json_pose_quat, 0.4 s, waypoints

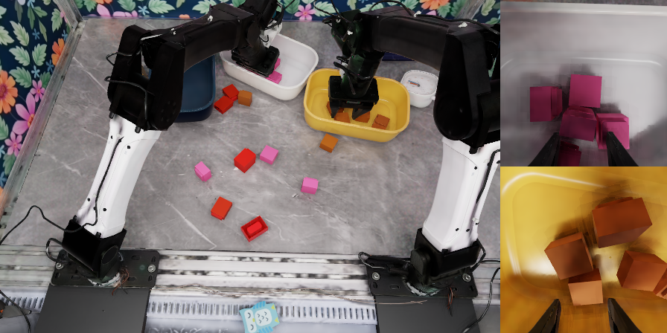R 369 -188 48, -1 0 -100, -5 -100 0, 46. L 519 7 44, 42 -25 -87, -50 -87 1, 46. Camera -133 20 693, 48 2 -88, 3 -100 0
{"right": {"position": [0.369, -0.188, 0.048], "rotation": [0.000, -1.000, 0.027, 0.004], "gripper": 0.046}, "left": {"position": [0.519, 0.007, 0.044], "rotation": [0.068, 0.935, -0.248, 0.243], "gripper": 0.046}}

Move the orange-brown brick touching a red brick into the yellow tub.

{"right": {"position": [0.369, -0.187, 0.049], "rotation": [0.000, -1.000, 0.023, 0.004], "gripper": 0.047}, "left": {"position": [0.514, 0.008, 0.069], "rotation": [0.067, 0.936, -0.247, 0.243], "gripper": 0.047}}
